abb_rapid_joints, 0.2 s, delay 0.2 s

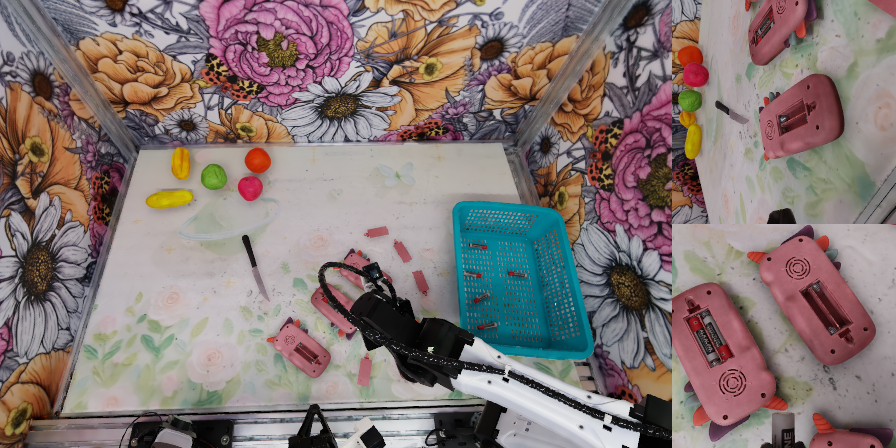R joints 56 75 50 -38 21 32, 221 -85 125, 55 15 -82, 32 -95 3, 9. L joints -110 112 69 -83 -53 -57, 43 37 100, 87 6 -49, -46 -28 -84, 0. Camera 31 6 843, 48 -2 -88, -3 -100 1
T_ROB_R: MoveAbsJ [56.3,74.7,50.4,-38.0,21.2,31.5], vmax, fine, tool0;
T_ROB_R: g_MoveTo 9.2;
T_ROB_L: MoveAbsJ [-110.0,111.6,68.8,-83.3,-52.6,-56.8], vmax, fine, tool0;
T_ROB_L: g_MoveTo 0.0;

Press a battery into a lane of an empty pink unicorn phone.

T_ROB_R: MoveAbsJ [66.2,81.6,55.6,-34.0,21.1,30.6], vmax, fine, tool0;
T_ROB_R: g_MoveTo 0.0;
